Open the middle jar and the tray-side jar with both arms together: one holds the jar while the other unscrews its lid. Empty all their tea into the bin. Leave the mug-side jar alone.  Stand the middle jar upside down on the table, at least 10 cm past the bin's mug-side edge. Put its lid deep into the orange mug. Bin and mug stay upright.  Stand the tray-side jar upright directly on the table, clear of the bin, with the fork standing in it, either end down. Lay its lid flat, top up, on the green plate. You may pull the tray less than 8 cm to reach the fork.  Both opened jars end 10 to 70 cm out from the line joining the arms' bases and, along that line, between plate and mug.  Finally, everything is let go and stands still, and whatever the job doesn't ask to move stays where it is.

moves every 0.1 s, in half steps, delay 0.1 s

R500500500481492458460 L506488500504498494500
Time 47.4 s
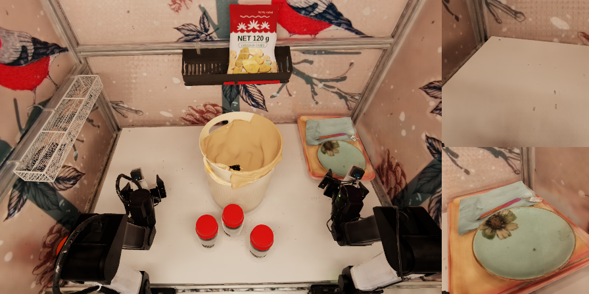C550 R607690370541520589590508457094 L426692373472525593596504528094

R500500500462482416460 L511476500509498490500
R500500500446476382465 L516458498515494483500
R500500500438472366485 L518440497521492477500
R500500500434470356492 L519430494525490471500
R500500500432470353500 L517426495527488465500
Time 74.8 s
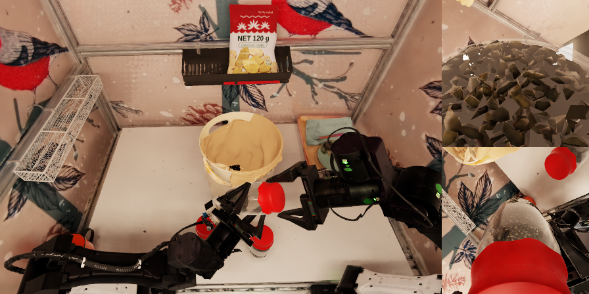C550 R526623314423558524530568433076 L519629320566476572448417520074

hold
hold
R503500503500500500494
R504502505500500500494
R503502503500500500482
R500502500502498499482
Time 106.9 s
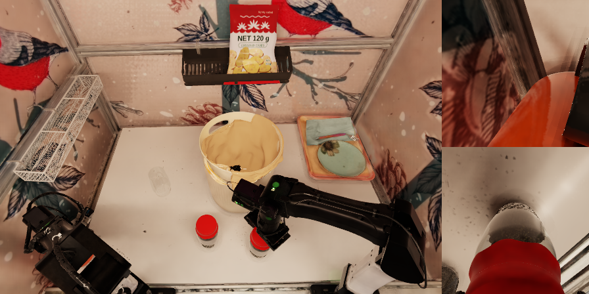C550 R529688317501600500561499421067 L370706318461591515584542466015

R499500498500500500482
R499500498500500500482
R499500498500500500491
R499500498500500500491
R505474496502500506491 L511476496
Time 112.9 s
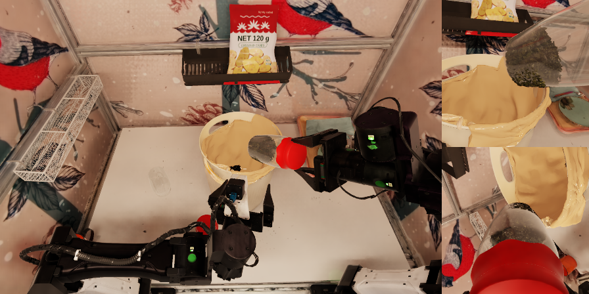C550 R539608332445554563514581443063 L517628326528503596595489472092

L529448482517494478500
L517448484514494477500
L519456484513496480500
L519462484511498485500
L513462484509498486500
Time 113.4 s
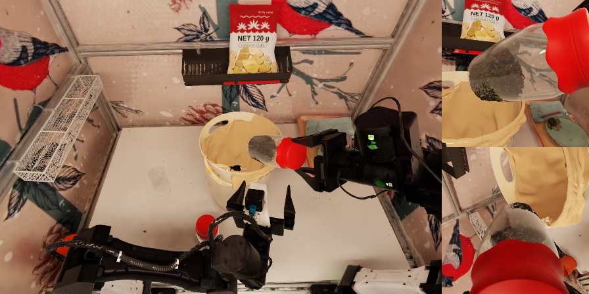C550 R539608332445554563514581443063 L525624323527491596595484472092

L509462486507498486500
L510464487506498487500
L512470487506500489500
L514474488505500491500
L516476485506502493500
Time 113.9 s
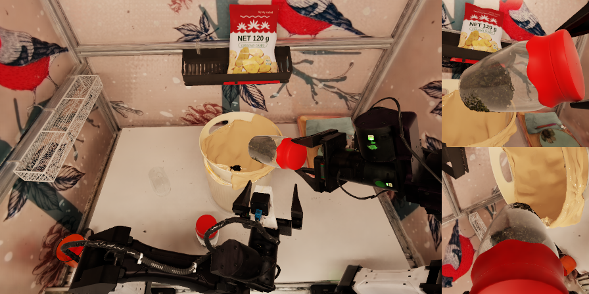C550 R539608332445554563514581443063 L527621322525485596594480472092

L513478488493510449500
L509482490480518407500
L507484491468526371500
L509484490462530351500
L511486489461532343500
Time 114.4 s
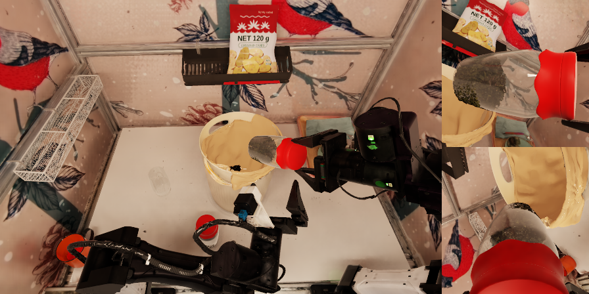C550 R539608332445554563514581443063 L527620322524484596571435471092

L511486489460532340500
L512488491459532338500
L512490491458534336500
L512492491458534336500
L512492491458534336500
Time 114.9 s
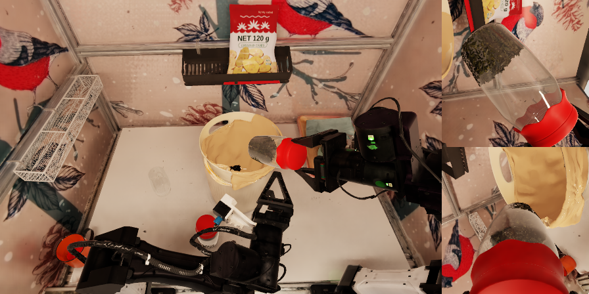C550 R539608332445554563514581443063 L527619321524483596481403488092

L512492491470526381500
L512492491481516426500
L512492491491510462500
L512492491496506480500
L512492491497506488500
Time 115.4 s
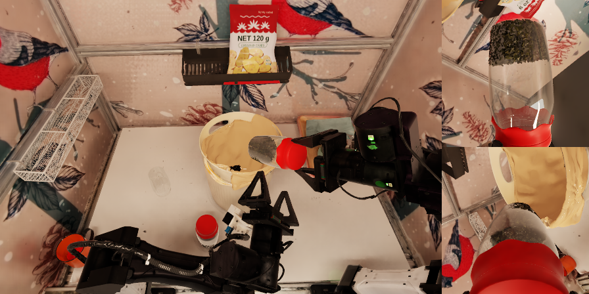C550 R539608332445554563514581443063 L527619321524483596437422502092

L512492491499504492500
L510494492
L507496495
L504500499
hold
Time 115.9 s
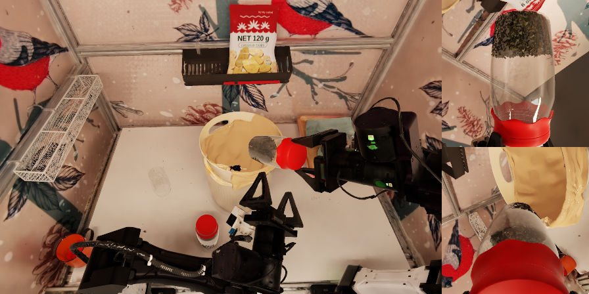C550 R539608332445554563514581443063 L528618320525483595434425504092

hold
L501494519
L502492538
L503488561
L501480579
L501474577
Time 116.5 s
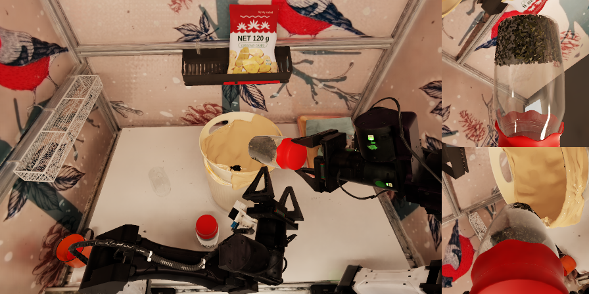C550 R539608332445554563514581443063 L530619328524483596436423503092

L505474567501506497500
L509480555499506498500
L510482548499506498500
L505484535
L504492526
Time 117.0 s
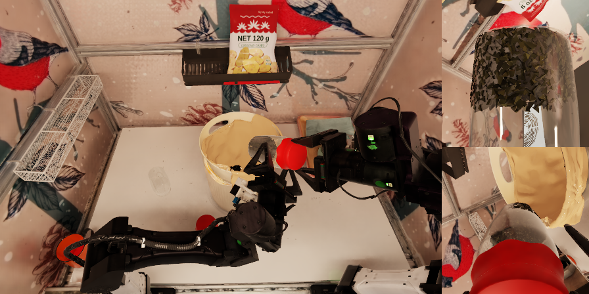C550 R539608332445554563514581443063 L532615340525483595435424504092

L502500516
L500500511
L497498508
L495498509
L494496507
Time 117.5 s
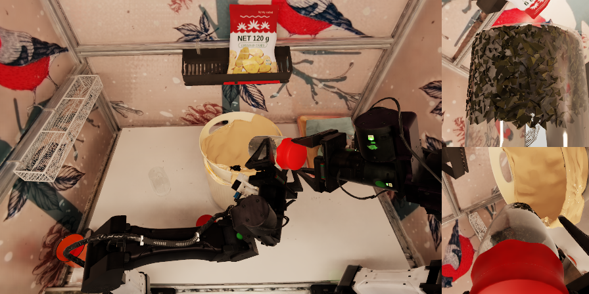C550 R539608332445554563514581443063 L533615341527484595436424505092

L494496507499498498491
L494496507499498498491
L495498504500498500482
L496498501500498500482
L498500501500500500482
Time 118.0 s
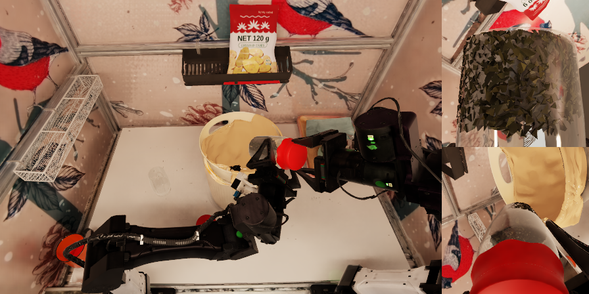C550 R539609332445555563515581443063 L532615342526484595435424505075

L498500501500500500482
R497498499 L498500501500500500491
L498500501500500500491
R497498499527474470490 L498500501500500500491
R497498499552450441490
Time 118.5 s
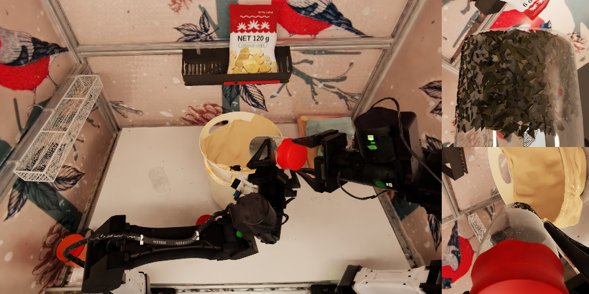C550 R539609332445555563517581445063 L532615342526484595435424505075

R498498501574430416490
R498498501586418403490
R498498501591414395490
R498500501593410392490
R500500500594410391490
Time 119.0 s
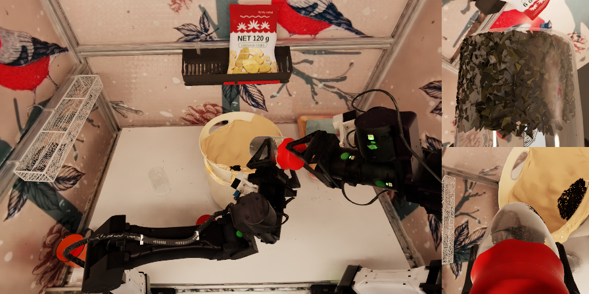C550 R539608332445554564573568505063 L532615342526484595435424505075

R500500500594410391490
R499502498594410389490
R500502500595410389490
R500502500595410389490
R501502502595410389490
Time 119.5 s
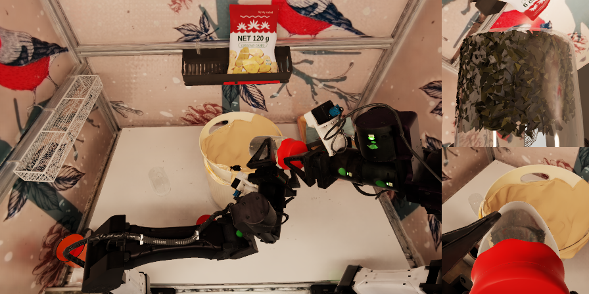C550 R539607332445553564573494568063 L532615343525484595435424504075

R501504502595410389490 L502498495
R501506502594412389490 L502496495
R511496489569436419490 L502498495
R520486479542460449490 L502498495
R539476467521484472490 L502498495
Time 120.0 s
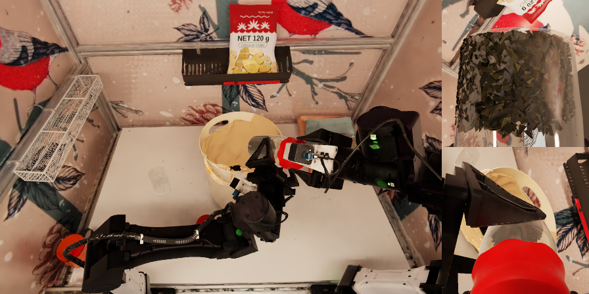C550 R539606331443553563516432571063 L531615343525484595435424504075

R549474461509498486490 L502500495
R558496468497512493490 L486496519506498509490
R566520476490522496490 L467492541512496514490
R567544490482530499490 L447486562518494519490
R565552500481536501490 L435476575520492518490
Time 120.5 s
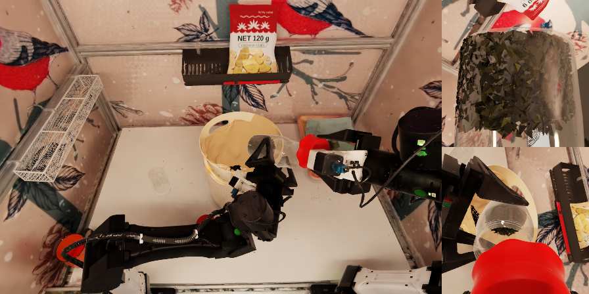C550 R548600325445548568518427566063 L529616347526482595440420502075

R558558509479538502490 L438472570522494517490
R551556514480538504490 L444474565522496517490
R548552517481536506490 L446482565523498521490
R548548517484536509490 L448486568525498520490
R535536512488528509490 L461486548521500515490
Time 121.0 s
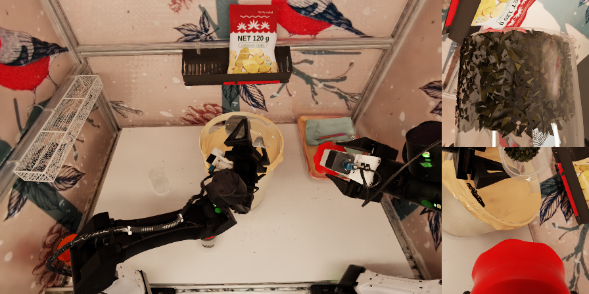C550 R559608327460553575535434566063 L516615362524475594451413490075

R536536509487528512490 L460482546520500513490
R542540513486534514490 L457480549523500514490
R540540514486532512490 L458480545520498513490
R540546514484534515490 L459480538519496510490
R545548516483538517490 L474480526516500507490
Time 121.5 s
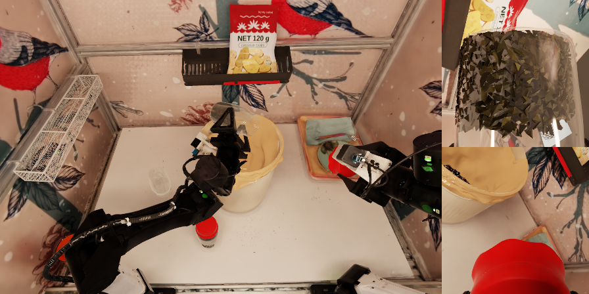C550 R569612329472553580553439559063 L508615373525469592461410481075

R555558519481544518490 L484482515525484546490
R559558517480546521490 L487486510533466584490
R556558516483544522490 L491490506542452615490
R556558516484544524490 L491492506544444631490
R554560517484542524490 L490494506546440641490
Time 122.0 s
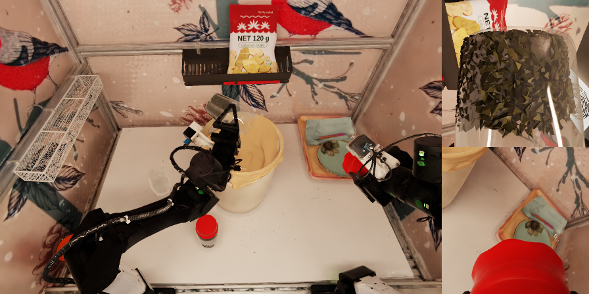C550 R583621333494559580575449543063 L508614374528466590508408463075

R552558518484544526490 L490494506547436645490
R549560526485542527490 L490494506548434647490
R546564535486542529490 L488494507548434647490
R543570548487540531490 L488496507546436641490
R536574559487538531490 L488496509543438636490
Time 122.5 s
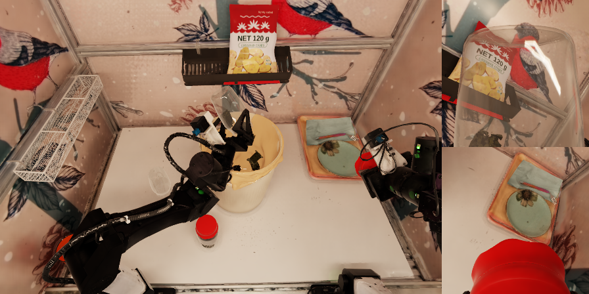C550 R595631339509565575590463521063 L508614373529466589584463459075

R524562551490530528490 L488496509535450609490
R523558551494530528490 L488498509533452603490
R526560554494534528490 L488498509533450605490
R525554546495532526490 L488498509531454593490
R527558552496534527490 L488498509522466565490
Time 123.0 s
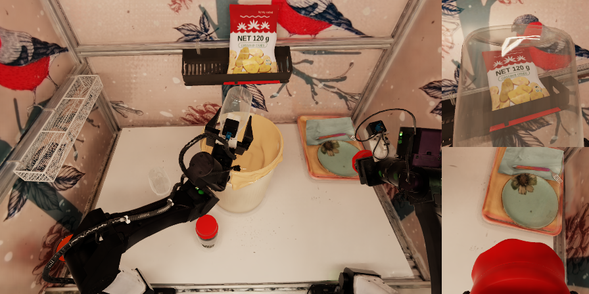C550 R600642351513571569597477505063 L508614373529466589593533482075

R532564554494536528490 L488498509512478536490
R529560546493534526490 L488498509507486517490
R531564550493534526490 L488498509505490507490
R531566550493536526490 L488498509503492503490
R529562545493534525490 L488498509502494499490
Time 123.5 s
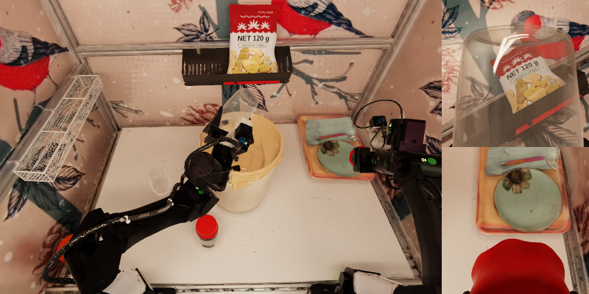C550 R606651362516574565599491486063 L508613373529465589587548491075

R531566546491534527490 L488500509
R534568547491538527490 L490502508
R532560541493534525490 L494502507
R529560546493536525490 L498504505
R533554549495538526490 L500506504
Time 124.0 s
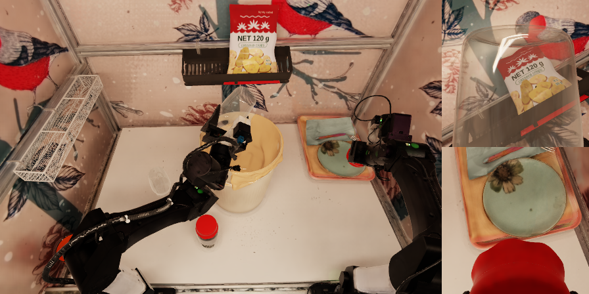C550 R612663372516580557595503468063 L506613374527464589587548493075

R531544546496536523490 L501506504
R534548547496536523490
R530548544496536523490
R530546542496534523490
R521536526494526517490
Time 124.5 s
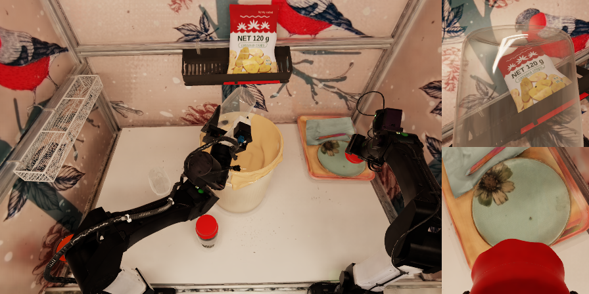C550 R618672383517583553586514450063 L507613375527465590587548493075

R516530517496522517490
R512526514495520515490
R512528514495518515490
R512532513493518514490
R509532507492514512490
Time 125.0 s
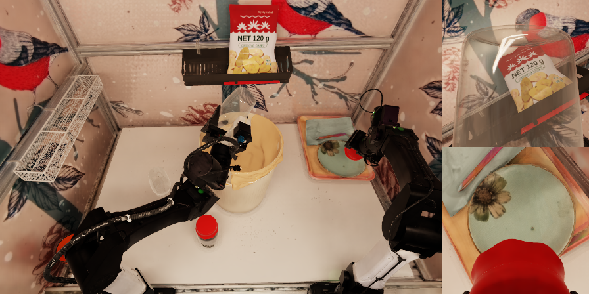C550 R621676388517584551579519442063 L507613375526465590587548493075

R508528503492512512490
R507526501494512511490
R507526501493512509490
R507528501491512510490
R506526500493510509490
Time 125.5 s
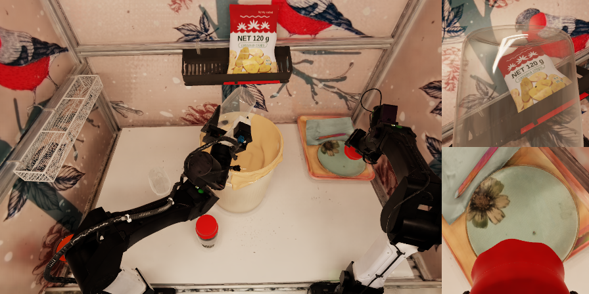C550 R622678391516585550575522438063 L507613375526465590587548493075

R505522496492508507490
R503520490492506507490
R500518489491506506490
R500520489491504506490
R500520489491504506490
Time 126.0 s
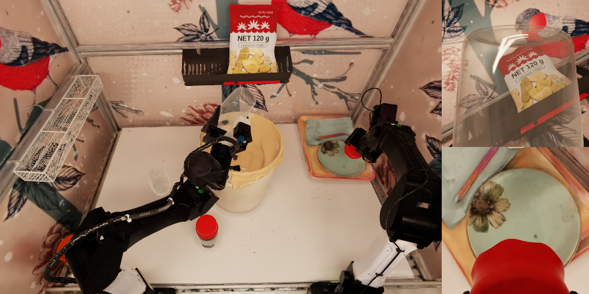C550 R623678391516585550574523436063 L507613375526465590588548493075

R499520487491504506490
R500514489493502503490
R499506492
R498502494
hold
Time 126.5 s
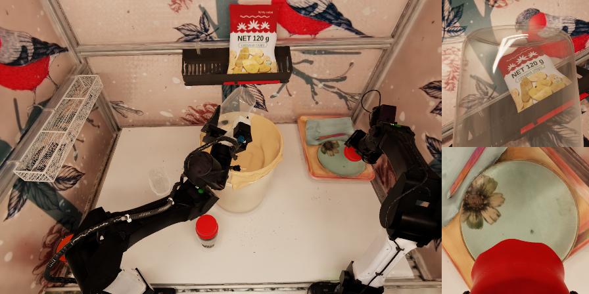C550 R623680390515587546572522435063 L507613375526465590588548493075

hold
hold
hold
R501512508495504504490 L500498500513482542490
R503526514490510506490 L500498500524466583490
R505548524479516513490 L500498500534450618490
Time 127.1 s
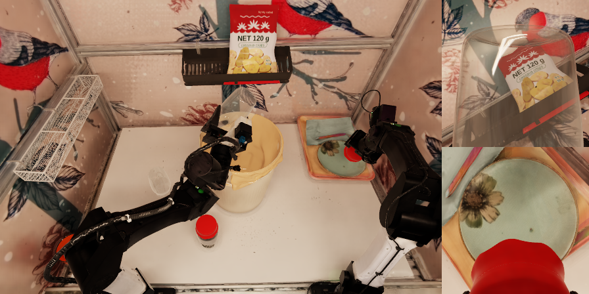C550 R623681391515588545571522433063 L506614375526465590581559499075

R503564525472520516490 L500498500540442637490
R500574526467524520490 L500498500543438646490
R497580520463526521490 L500498500543436651490
R497578514461528520490 L517500483530458617490
R495578509461526520490 L532502468514480585490
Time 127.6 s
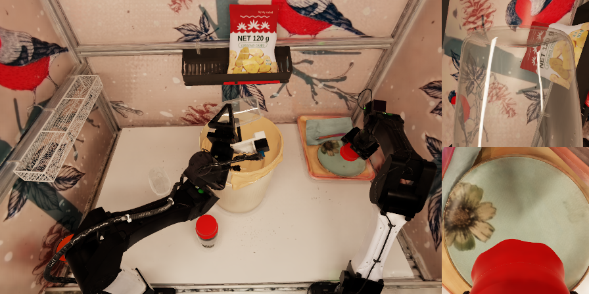C550 R626694401510595528558518421063 L507614375527465590509594534075

R492570497464522517490 L550504448500498558490
R488562487467516515490 L558496434493508546490
R484546481471512514490 L542484438494508533490
R484538481476506510490 L538484439490508530490
R486538482480504508490 L543492440488508530490
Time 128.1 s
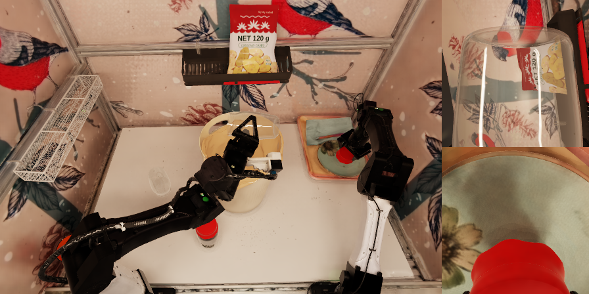C550 R628704405506599515548510413063 L519616364541478589483593531075

R486538480480502508490 L543500442487508531490
R487538484483500507490 L548502436486510534490
R487536484483500507490 L546504437486510534490
R486532482484500504490 L541500441487508531490
R488526487486498503490 L541512441486508534490
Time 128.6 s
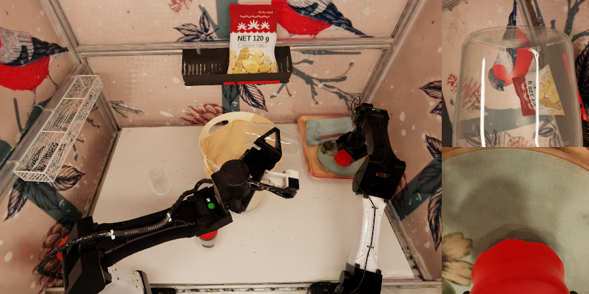C550 R628709405503599510547507412063 L531616351552494585469592525075

R487524484486498503490 L546526443485508538490
R488520486489498504490 L542538453485506538490
R486518480489498504490 L541562458487504542490
R487514484491498504490 L536576460486502546490
R488514486490498502490 L524566469490500539490
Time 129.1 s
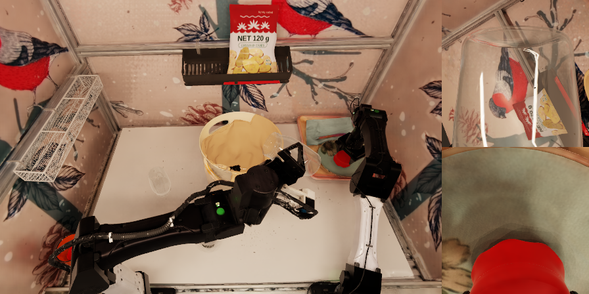C550 R627712405502600507547505412063 L541621341556512582452585521075

R489506489494498500522 L519570471493498537490
R492506490494498502522 L512574476495496536490
R490510491494498502515 L512568480496496534490
R492500497 L514574477497496536490
R495500498 L513576478498496538490
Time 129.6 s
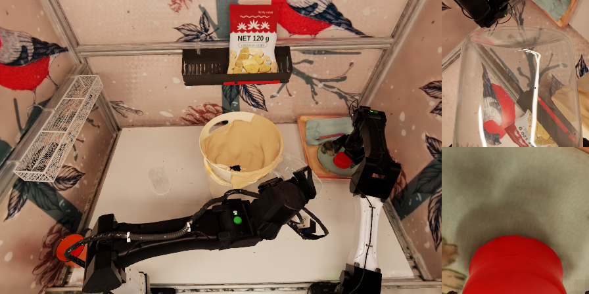C550 R627712404502600505547503412083 L546636336552528580433572518075

R495500498 L511566478499496535490
R499482496502506499500 L507572480500494537490
R499466496506514500500 L506574483500494539490
R499454498510516498500 L503568486501494534490
R501424519523522493500 L496574491501494536490
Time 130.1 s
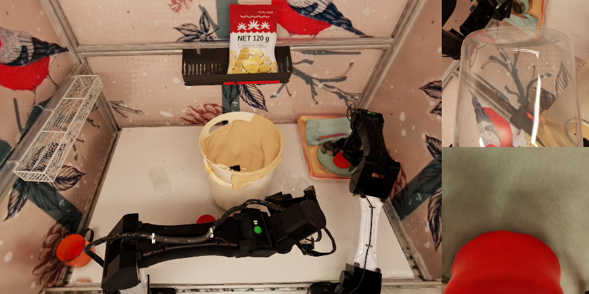C550 R625715400500600499544499410083 L550651332544541580418555517075

R501408534532526489500 L491578493502492538490
R501414536532524487500 L490568496503492535490
R495434547533524485491 L488572498506494536490
R493450559535524480491 L485578500507494538490
R495462558532522478489 L484570502508494536490
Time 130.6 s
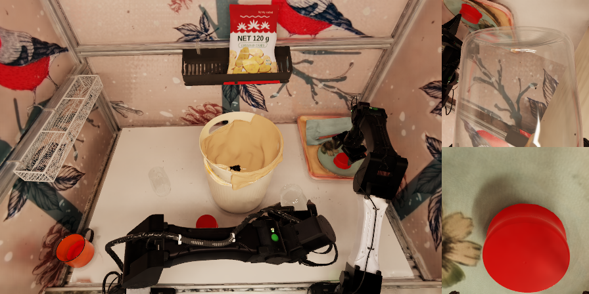C550 R622705404505599511533509406076 L550666332533549581408537515075

R494466571537522474482 L483578500508494542490
R497464583542524470483 L481584501508494546490
R501462579540522471491 L483574500508496542490
R499460584541522468484 L481566501509496539490
R503458583542522470485 L481552501510496535490
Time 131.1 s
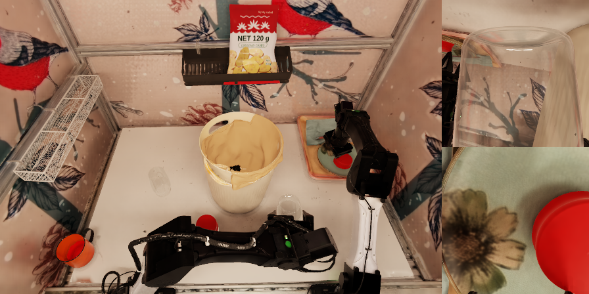C550 R615707414517596523527518405049 L548683332519553582402516513075

R505464578540522471492 L483542500508498531490
R512470558532520477500 L485528500508498525490
R516476550528518478491 L484518498506498521490
R518482545525516481491 L487510499507498519490
R514488542521516483494 L488508498507500517490
